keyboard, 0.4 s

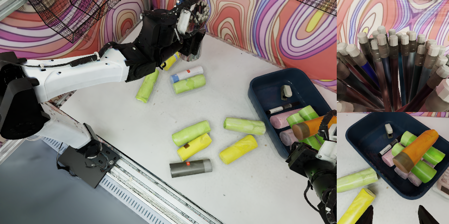R 369 497 95, 33 71 63, 88 1 -47, 55. L 68 417 456, 58 24 78, 81 -2 -59, 78. Camera 699, -1 92 39, 100 1 0

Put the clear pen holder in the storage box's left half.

L> d83 r6 s28 e10 x41
